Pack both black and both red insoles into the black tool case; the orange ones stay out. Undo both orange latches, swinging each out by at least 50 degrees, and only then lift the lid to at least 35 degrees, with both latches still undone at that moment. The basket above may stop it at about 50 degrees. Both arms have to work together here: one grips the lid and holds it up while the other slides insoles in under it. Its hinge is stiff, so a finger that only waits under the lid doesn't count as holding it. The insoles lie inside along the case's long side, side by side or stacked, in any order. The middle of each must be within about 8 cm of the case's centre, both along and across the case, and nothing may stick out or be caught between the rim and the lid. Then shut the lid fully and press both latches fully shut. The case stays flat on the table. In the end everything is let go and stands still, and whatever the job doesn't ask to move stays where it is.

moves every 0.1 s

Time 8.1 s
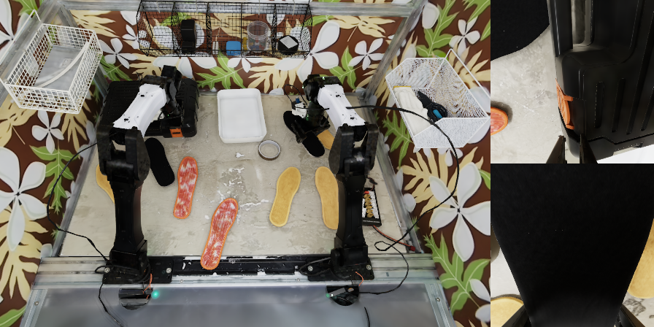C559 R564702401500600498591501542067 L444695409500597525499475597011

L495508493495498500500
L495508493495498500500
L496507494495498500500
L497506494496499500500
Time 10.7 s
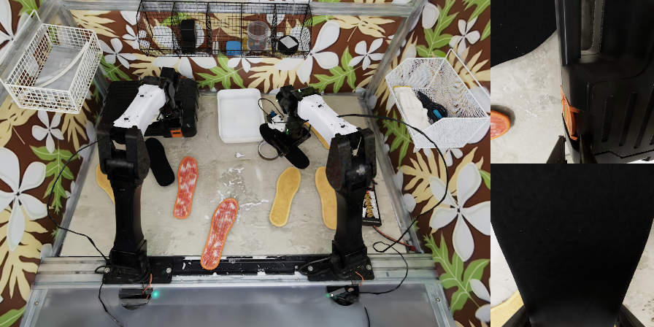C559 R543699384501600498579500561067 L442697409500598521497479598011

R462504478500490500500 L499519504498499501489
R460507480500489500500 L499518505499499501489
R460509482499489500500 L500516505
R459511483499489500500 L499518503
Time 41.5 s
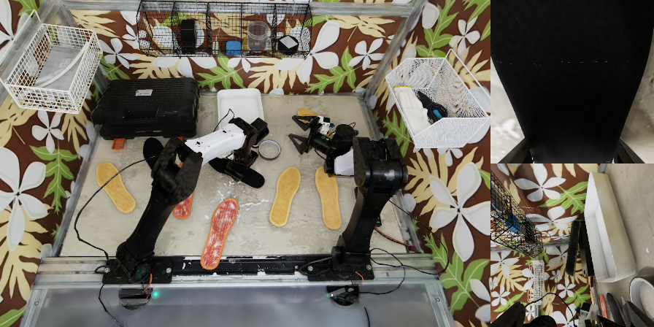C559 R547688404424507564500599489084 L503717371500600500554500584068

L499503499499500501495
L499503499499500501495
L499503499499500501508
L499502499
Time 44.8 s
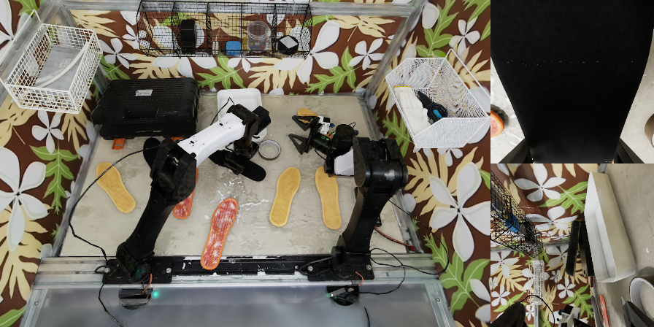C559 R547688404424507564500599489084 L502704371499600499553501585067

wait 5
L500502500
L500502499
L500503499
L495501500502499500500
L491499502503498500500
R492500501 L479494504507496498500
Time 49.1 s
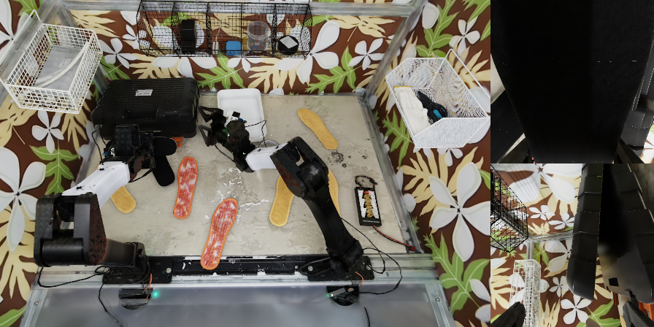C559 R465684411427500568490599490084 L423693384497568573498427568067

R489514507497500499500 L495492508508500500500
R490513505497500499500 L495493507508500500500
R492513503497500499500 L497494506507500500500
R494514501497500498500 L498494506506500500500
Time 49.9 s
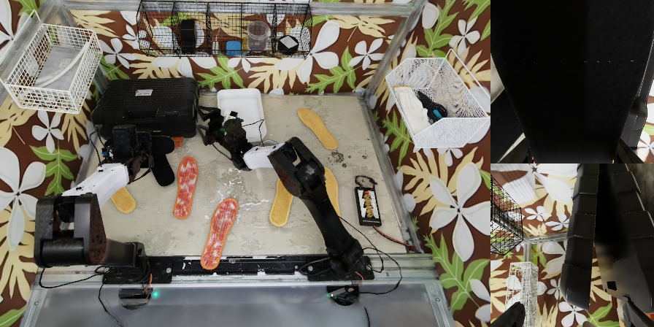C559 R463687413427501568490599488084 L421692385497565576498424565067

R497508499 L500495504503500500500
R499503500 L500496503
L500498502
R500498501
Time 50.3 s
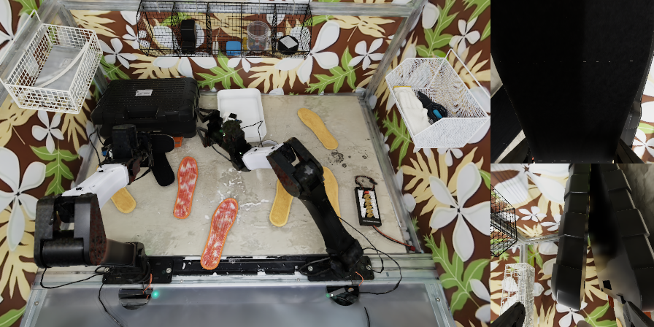C559 R462688412427503568491599486084 L421691386497563578498422563067

R500498501
hold
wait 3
R498496499
R496492498
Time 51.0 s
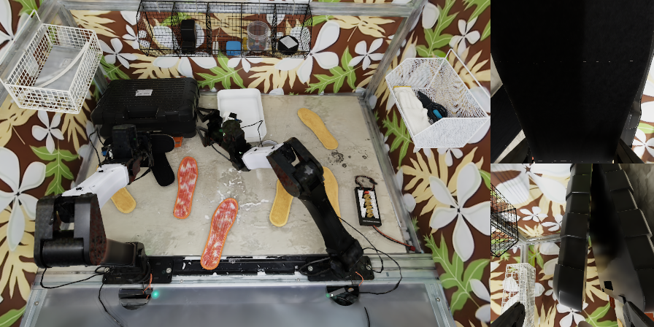C559 R462688413427503569491599486084 L421691386497563578498422563067

R491492503
R485491509
R482493514501500500495
R482502515499500499495 L500502499
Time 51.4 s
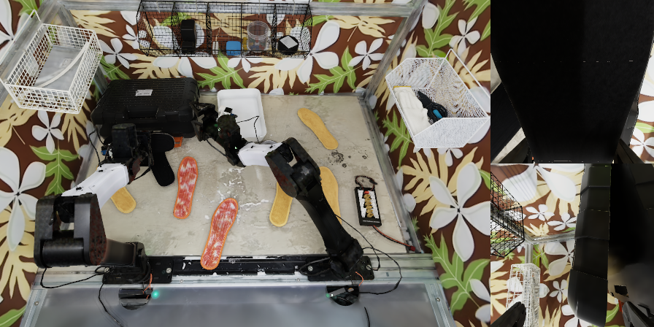C559 R458683416427499569489599489082 L421691387497563578498422563067

R486510512498500498494 L500502499
R488512510497500497494 L500502499
R492509506498500497494 L500502499
R494505503498500498494
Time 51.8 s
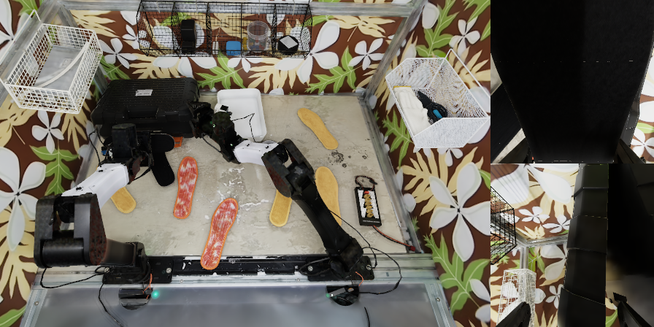C559 R454685420427501569490599487074 L421691386497563578498422563067

R497494501499500500494
R497485501499500501494
R498478503498500502494
R498472504497501504494
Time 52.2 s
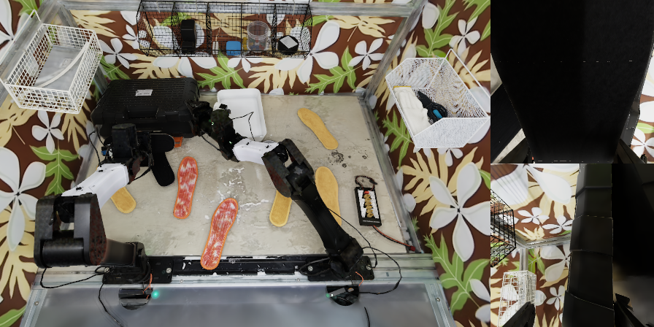C559 R453684420427503569490598485065 L421691386497563578498422563067

R499466506497501505494
R500460508497501507494
R500450511498502509494
R501440513500502512494
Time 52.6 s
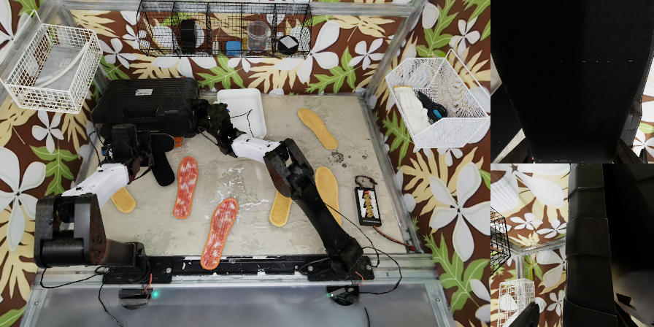C559 R452683422428510569490597476058 L421691386497563578498422563067

R502433516502502515494
R503431518503502517494
R503435518504502516494
R504438518504502516494
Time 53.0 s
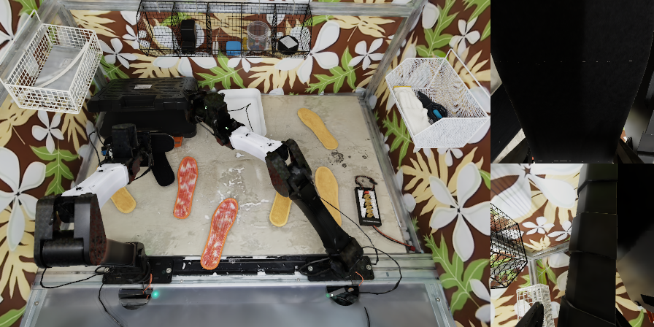C559 R450675427429508570482594471050 L421691386497563578498422563067

R505444517504502515495
R506447516504502514500
R506453513504502512500
R507460511504501511500
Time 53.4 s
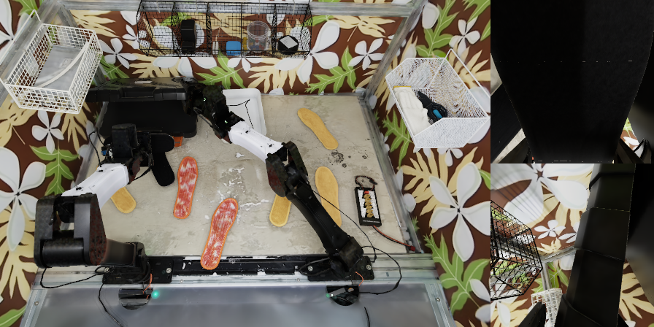C559 R450669431430505571475592469047 L421691386497563578498422563067

R507464507505501509495
R507466505506501508495
R508467504506501507494
R508466504507501507494
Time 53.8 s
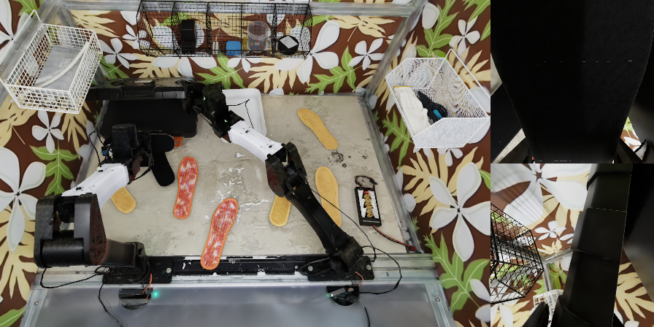C559 R449670431430505571474591468041 L421691386497563578498422563067

R508465504507501507494
R509464505508501507494
R508464504508501507495
R508465504507501507495
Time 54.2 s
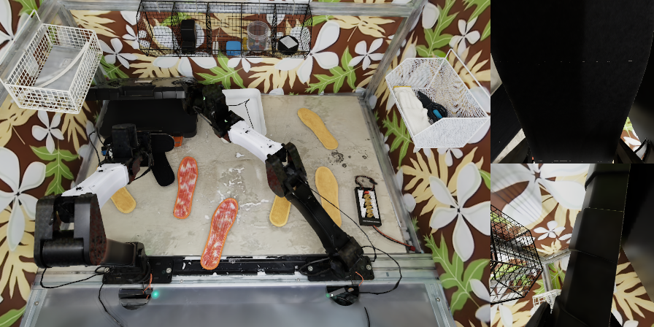C559 R449670431429505571474591468039 L421691386497563578498422563067

R508466504507501507507
R508466504507502507500
R507469503507502506500
R506470502507502506500
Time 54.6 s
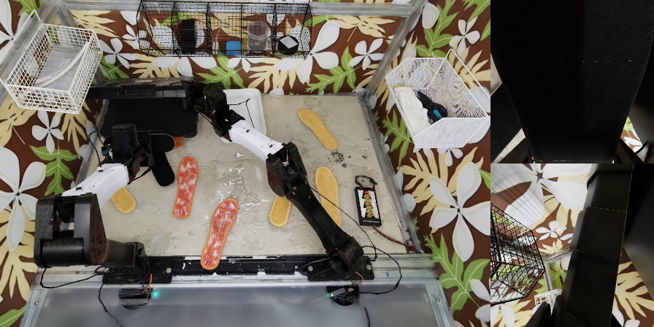C559 R450669432429505570474591467039 L421691386497563578498422563067

R505471502507502506500
R505471501507502506500
R504472501507502505500
R503478500505501504500
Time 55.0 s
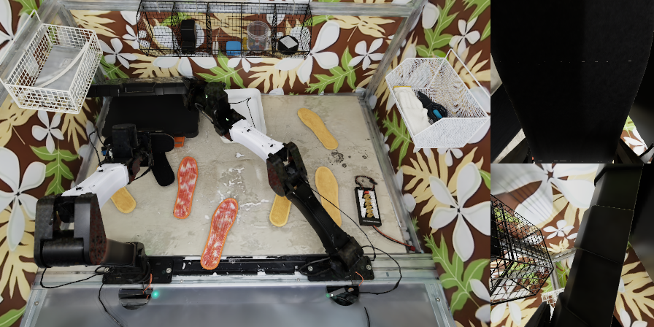C559 R451666433430501571471591470039 L421691386497563578498422563067

R502483499504501502500
R501484498504501502500
R501484498504500502500
R500485498504500501500
R500485498504500501500
R500486498504500501500
R500486498503500501500
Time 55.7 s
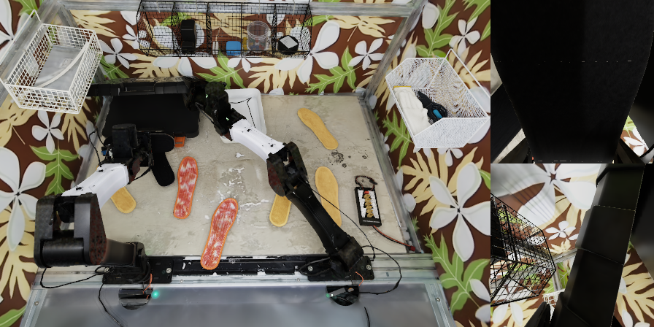C559 R451666433431500572470591470039 L421691386497563578498422563067

R500487498503500501500
R499487497503499501500
R499487497503499501500
R499488497503499501500
R499488497503499501500
R499488497503499501500
R499489497503499501500
R499489497503499501500
R499489497503499501500
R499490497503499501500
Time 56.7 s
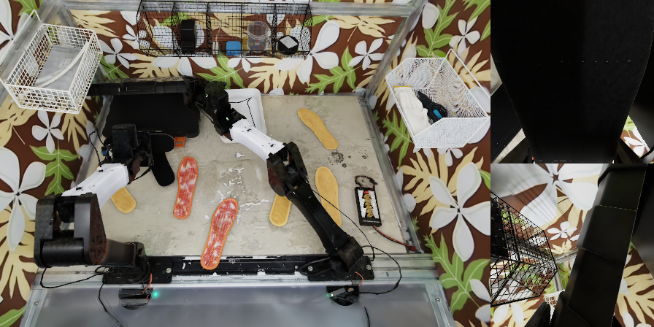C559 R451665433431500572469591471039 L421691386497563578498422563067

R499490497503499501500
R499492498
R499494498
R499495498
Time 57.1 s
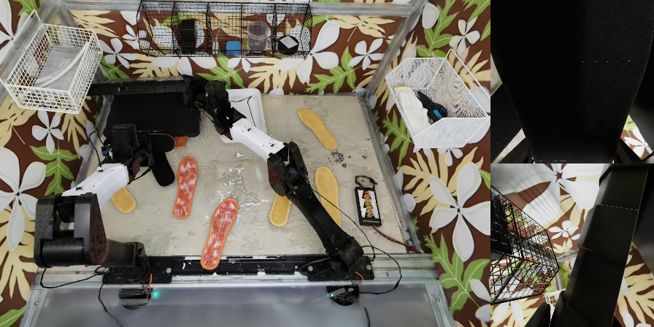C559 R452664433431500572470591472039 L421691386497563578498422563067

R499495498
R499496498
R499496499
R499497499
R499497499
R499497499
R499497499
R499497499
R499497499
R499497500
R499497500
R499497500
R499497500
R499497500 L500500509
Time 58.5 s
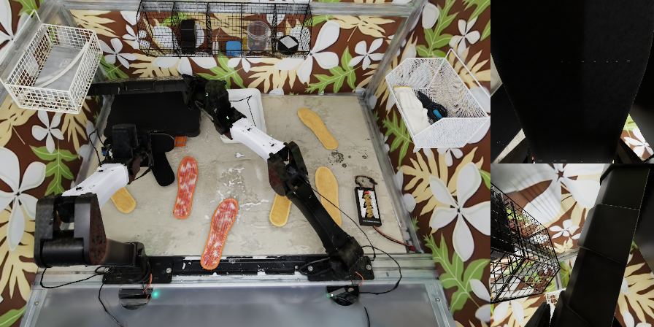C559 R451663433431499572470591472039 L421691386497563577498423563067

R500497500 L501501519
R499497500 L501500533
R500497500 L502491547504500500500
R500497500 L502484541506500500500
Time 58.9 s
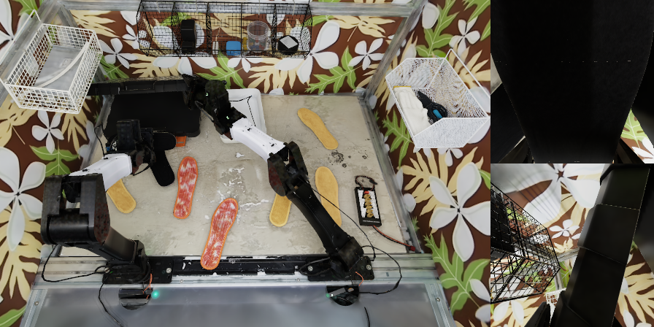C559 R451663433431499572470591472039 L421696394497567574498426567067

R499497500 L502483542507500500500
R500496500 L502486543506500500500
R500496500 L503489549505500500500
R500496500 L504490551504500500500
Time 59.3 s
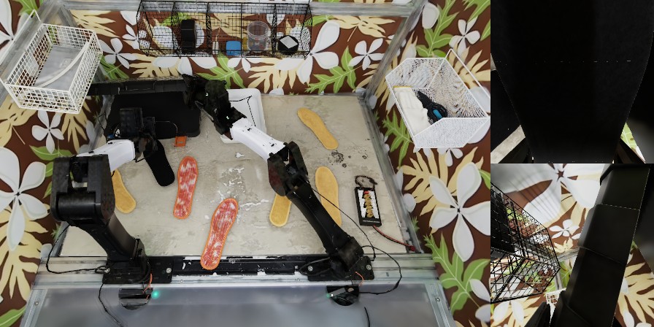C559 R451663433431499572470591472039 L420696406497566575498425566067

R500496500 L505489551504500500500
R500496500 L505490543504500500500
R500496500 L504493539
R500496500 L504497536
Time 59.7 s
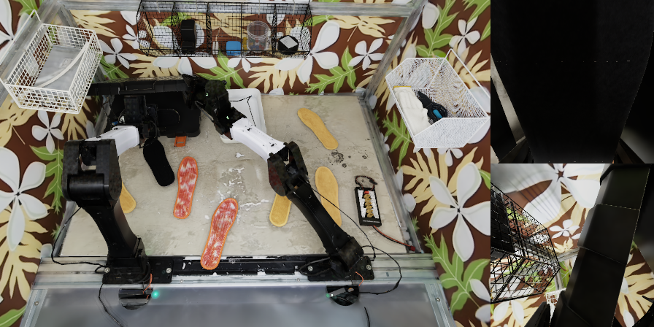C559 R451663433431499572470591472039 L421695420497563577498423563067

R500496500 L504501535
R500496500 L504504532
R500496500 L503504519
R500496500 L503505516
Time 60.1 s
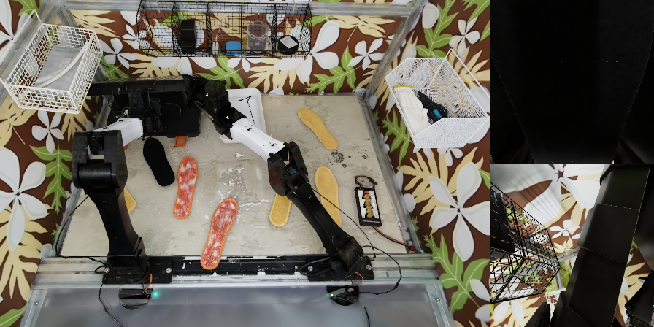C559 R451663433431499572470591472039 L421698428497563577498423563067

R500496500 L503505515
R500496500 L502504518
R500496500 L502502515
R500496500 L503500513
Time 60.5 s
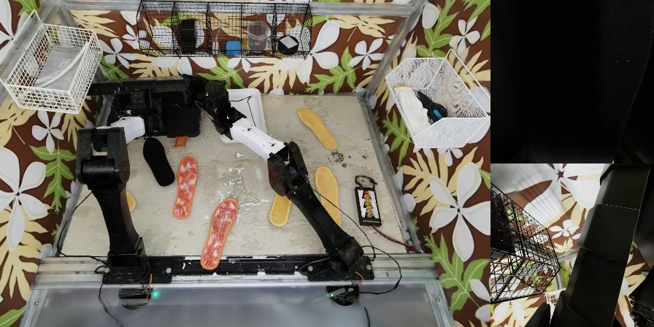C559 R452663433431499572470591472039 L421701431497564577498423564067

R500496500 L503499512
R500496500 L503501513
R500496500 L503502513
R499496499 L503503513
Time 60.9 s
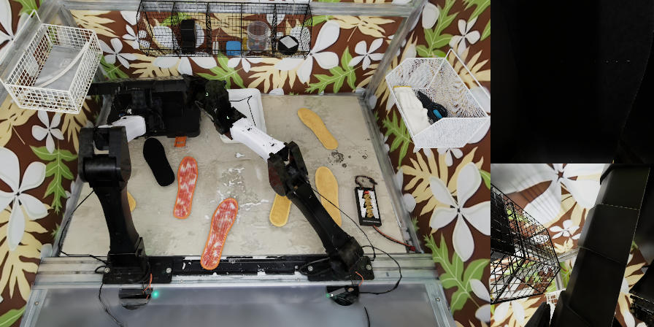C559 R452663433431499572470591472039 L420702433497564577498423564067

R499496499 L503503511
R499496499 L503502508
R500495500 L503501506
R500496500 L503501505500499500514
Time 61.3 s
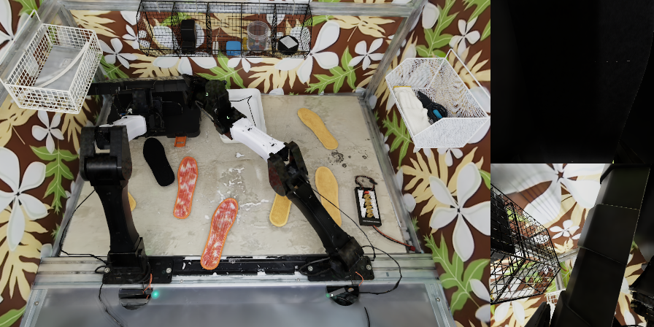C559 R452663433431499572470591472039 L420702435497563578498422563070

R500495500 L503501505500499500512
R500495499 L503503503499499500507
R500495500 L502506501
R500495500 L502505499
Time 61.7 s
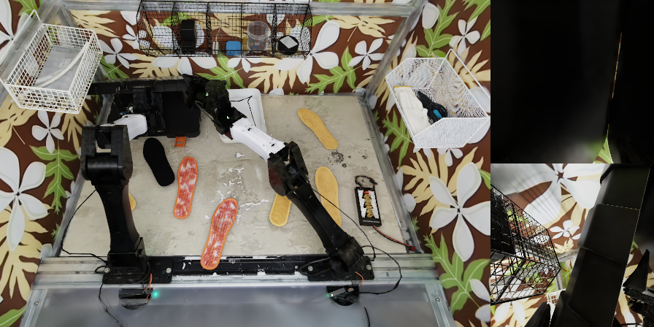C559 R452663433431499572469591471039 L421701436497562579497421562079

R500495500 L501505498
R500495500 L501505497
R500495500 L501505497
R500495500 L501505497
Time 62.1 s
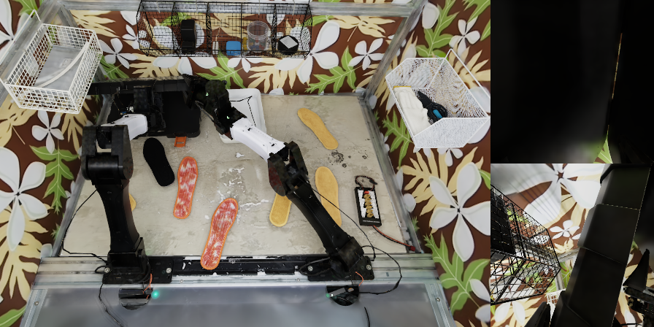C559 R452663433431499572469591471039 L421701436496562579497421562079

R500495500 L501504497
R500495500 L501504498
R500495500 L501504498
R500495500 L501504498
R500495500 L501504498
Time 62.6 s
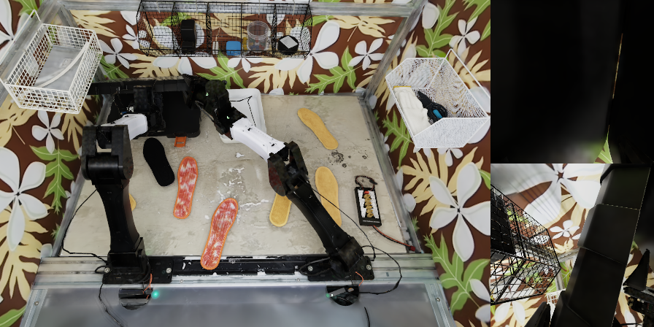C559 R452663433431499572469591471039 L421701436496562578497422562079

R500495500 L501504498
R500495500 L501504498
R500495500 L501504498
R500495500 L501504498
R500495500 L501499493
R500495500 L501493488
R500495500 L501485474498502501500
R500495499 L502476460498502501500
R500495500 L502474451497504502500
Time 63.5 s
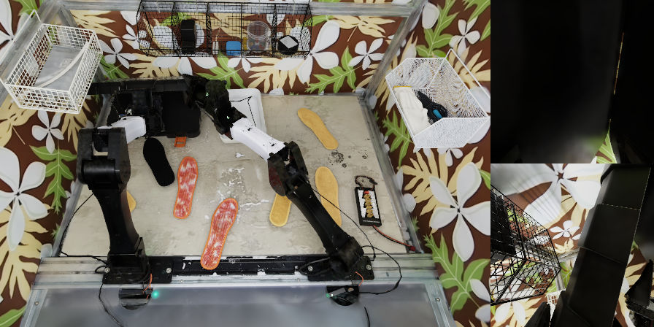C559 R452663433431499572469591471039 L421699429496563577497423563079

R500495500 L501475450497505504500
R500495500 L501477453497506504500
R500495500 L500481453497507505500
R500495500 L500475457500508505500
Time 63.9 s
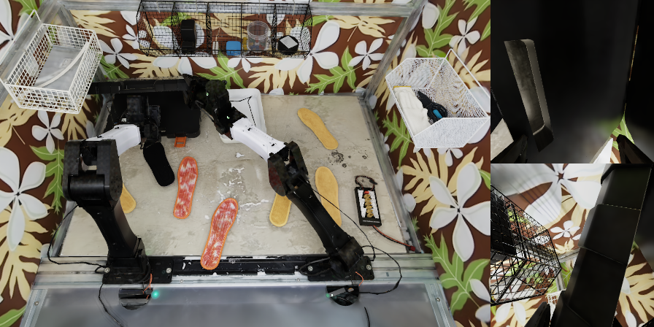C559 R452663433431499572469591471040 L423698413498570571503429570079

R500495499 L500476455500508505500
R500495499 L498473471503506504500
R500495500 L498468476505508505500
R500495500 L499467476505510507500
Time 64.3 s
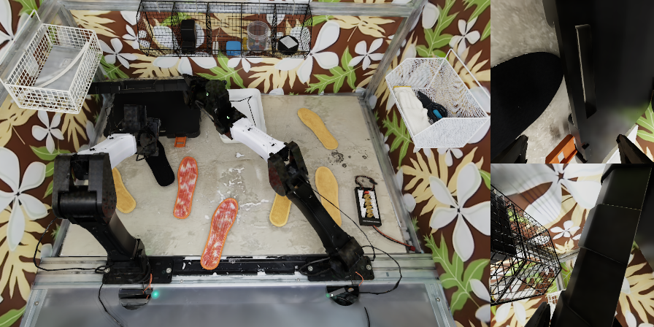C559 R452663433431499572469591471040 L424699399501577564511437577079

R500495500 L499470478505510506500
R500495500 L499473482503513508500
R500495500 L499478486501515510500
R500495500 L499483487498518511505
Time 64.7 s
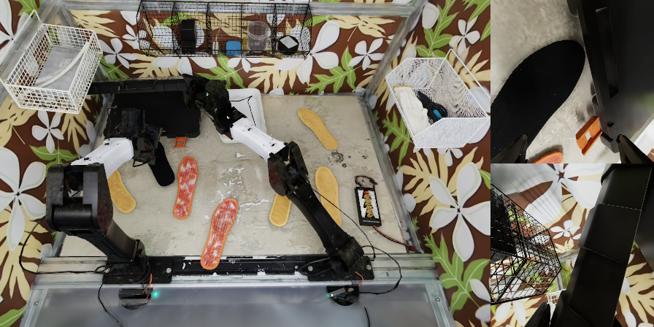C559 R452663433431499572469591472040 L425699390504583556525445580080

R500495500 L498483489497520512505
R501496500 L498482494497521512500
R500496500 L498481500498522513500
R500496500 L498487501497522513500
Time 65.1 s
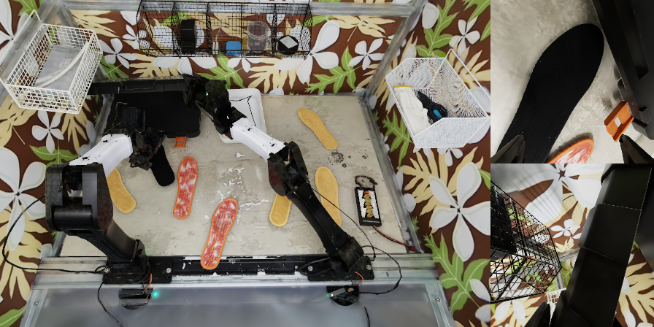C559 R452663433431499572470591472040 L426701384505590544546459579083

R500496500 L499494500495522513500
R500496500 L498498499493521513505
R500496500 L499497501494521514505
R500496500 L498496502494521514500
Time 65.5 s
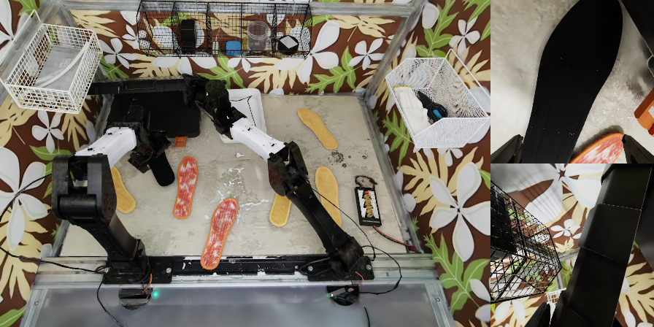C559 R452663433431499572470591472040 L428705380504596528565476572088

R500496500 L497496503495520514500
R500496500 L495493506499515511500
R500496500 L494492507500513510500
R500496500 L494490509502511509500
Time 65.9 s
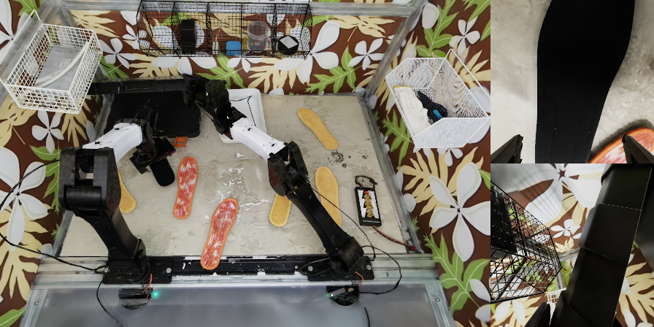C559 R452663433431499572470591472040 L428708377499599517578490562088

R500496500 L494491511502511508500
R500496500 L495491511502510508500
R500496500 L495491511502510508500
R500496500 L495491511502510508500
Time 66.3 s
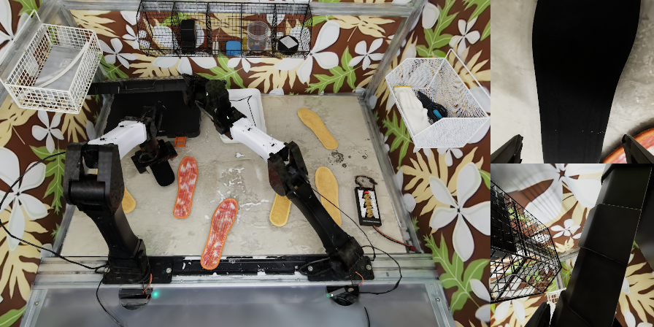C559 R452663433431499572470591472040 L428710375495599510584499554088

R500496500 L495489513504508506500
R500496500 L494488515506504504500
R500496500 L494486516508502503500
R500496500 L495486517508501502500
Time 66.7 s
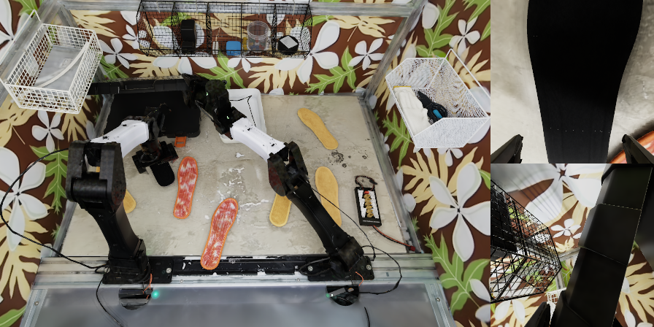C559 R451662433431499572470591472040 L428711374493599507587503549088

R500496500 L495486518509500502500
R501496500 L496486518509500502500
R501496500 L496487516508500501500
R500496499 L497489513507500501500
